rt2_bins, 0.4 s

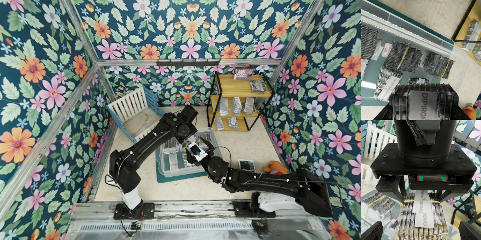R 248 -1 241, 89 45 -10, 44 -79 43, 88. L 320 29 224, 38 -26 -89, 45 -79 42, 63. Camera -120 73 885, 63 -1 -77, -1 -100 0

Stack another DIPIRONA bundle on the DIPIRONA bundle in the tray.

0 131 88 141 134 132 118 7 138 118 128 135 132 122 111
